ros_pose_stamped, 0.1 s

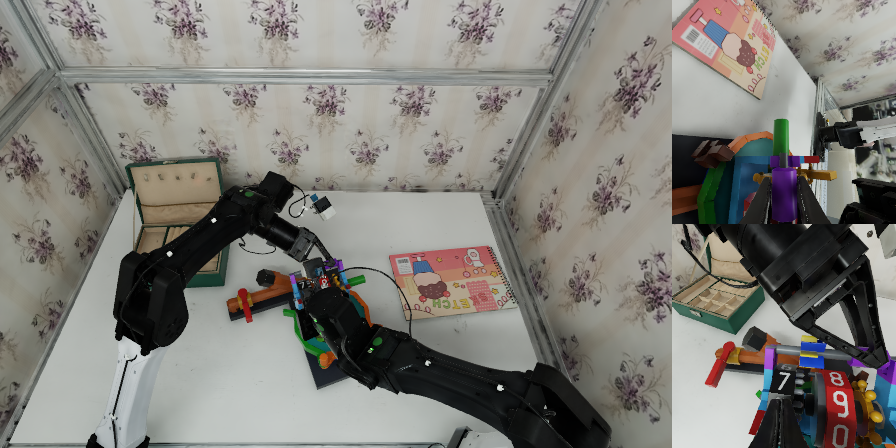R 289 -18 176, 78 43 -45, 46 -89 -6, 0. L 371 -58 174, -27 -84 -46, -61 -22 76, 16. Camera -113 -62 867, 65 -1 -76, 0 -100 2
right_pose: {position: {x: 0.2892, y: -0.0180, z: 0.1756}, orientation: {x: -0.831, y: -0.185, z: -0.504, w: 0.148}}
right_gripper: {position: 0.0000}
left_pose: {position: {x: 0.3714, y: -0.0577, z: 0.1743}, orientation: {x: 0.779, y: -0.354, z: 0.059, w: 0.514}}
left_gripper: {position: 0.0165}

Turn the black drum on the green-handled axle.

right_pose: {position: {x: 0.2919, y: -0.0185, z: 0.1693}, orientation: {x: -0.848, y: -0.182, z: -0.477, w: 0.143}}
left_pose: {position: {x: 0.3711, y: -0.0578, z: 0.1743}, orientation: {x: 0.778, y: -0.355, z: 0.059, w: 0.514}}
left_gripper: {position: 0.0000}
